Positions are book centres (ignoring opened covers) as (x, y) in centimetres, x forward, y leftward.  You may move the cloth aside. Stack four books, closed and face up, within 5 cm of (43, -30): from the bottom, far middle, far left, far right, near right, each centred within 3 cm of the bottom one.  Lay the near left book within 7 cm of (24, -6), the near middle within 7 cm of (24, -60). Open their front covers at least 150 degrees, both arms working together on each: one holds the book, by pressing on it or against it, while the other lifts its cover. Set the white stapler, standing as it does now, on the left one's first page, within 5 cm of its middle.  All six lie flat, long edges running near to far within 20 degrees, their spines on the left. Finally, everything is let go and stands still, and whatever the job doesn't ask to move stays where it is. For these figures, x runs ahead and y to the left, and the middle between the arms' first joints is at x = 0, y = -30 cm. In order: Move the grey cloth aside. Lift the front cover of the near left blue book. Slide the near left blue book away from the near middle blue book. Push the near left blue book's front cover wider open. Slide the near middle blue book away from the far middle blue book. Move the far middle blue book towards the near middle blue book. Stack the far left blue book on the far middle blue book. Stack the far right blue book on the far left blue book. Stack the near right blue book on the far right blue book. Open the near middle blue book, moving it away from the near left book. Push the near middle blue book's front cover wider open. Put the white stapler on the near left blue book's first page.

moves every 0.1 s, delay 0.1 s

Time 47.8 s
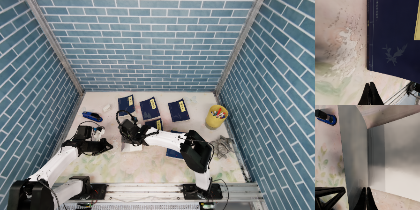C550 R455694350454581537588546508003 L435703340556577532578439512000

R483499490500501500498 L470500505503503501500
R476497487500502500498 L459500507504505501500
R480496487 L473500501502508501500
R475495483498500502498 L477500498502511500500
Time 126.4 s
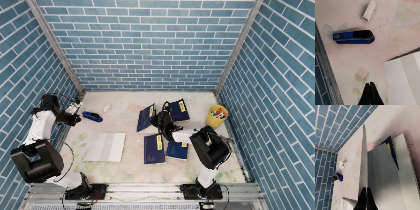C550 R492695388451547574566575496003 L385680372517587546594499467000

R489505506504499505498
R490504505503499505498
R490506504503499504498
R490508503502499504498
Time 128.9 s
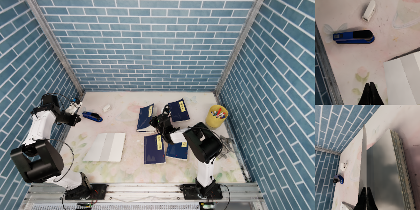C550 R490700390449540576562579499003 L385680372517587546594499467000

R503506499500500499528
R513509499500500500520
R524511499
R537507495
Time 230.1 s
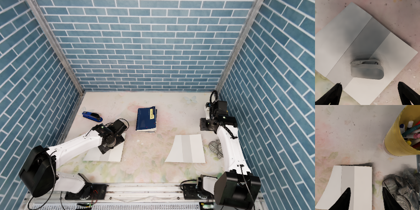C550 R569676362499587549600501500050 L433701344480593530580497560084

L470462504503526505500
L469464506503529505500
L471465507503531505500
L475463508503533503500
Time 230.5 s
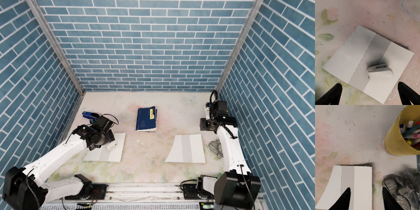C550 R569676362499587549600501500050 L421690344483591538589498545084

L479461510504535502500
L481460512505536502500
L482460512506537502500
L493470509505530501500
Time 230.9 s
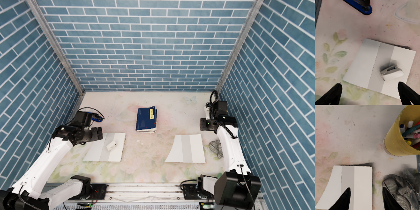C550 R569676362499587549600501500050 L410680346489589544597500523084

L504479507504523500500
L511487505504517499500
L510489504504511498500
L508488506505507498500
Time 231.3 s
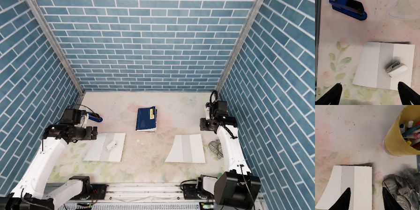C550 R569676362499587549600501500050 L407677347495589545600502506084

L507488506505506497500
L505488506505504498500
L503490505504502498500
L502495503
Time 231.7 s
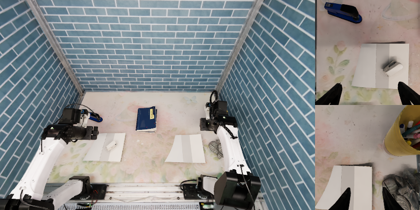C550 R569676362499587549600501500050 L409675348499588548600501501084

L500498503
L499499502
L499500502
hold
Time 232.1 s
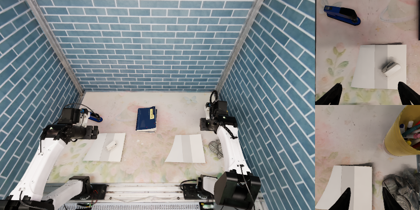C550 R569676362499587549600501500050 L409674348500587549600500500084

hold
hold
hold
hold
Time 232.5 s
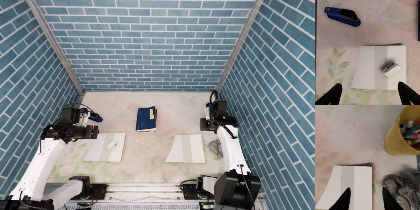C550 R569676362499587549600501500050 L409674348500587549600500500084

hold
hold
hold
hold
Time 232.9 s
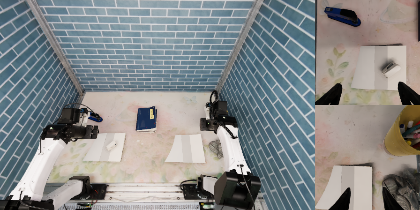C550 R569676362499587549600501500050 L409674348500587549600500500084

hold
hold
hold
hold
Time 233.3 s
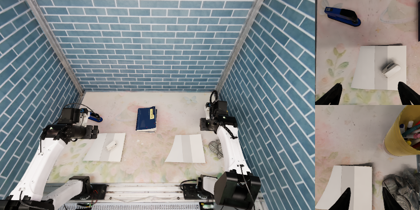C550 R569676362499587549600501500050 L409674348500587549600500500084

hold
hold
hold
hold
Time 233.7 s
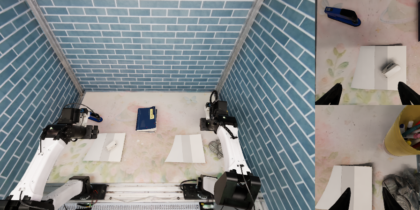C550 R569676362499587549600501500050 L409674348500587549600500500084

done
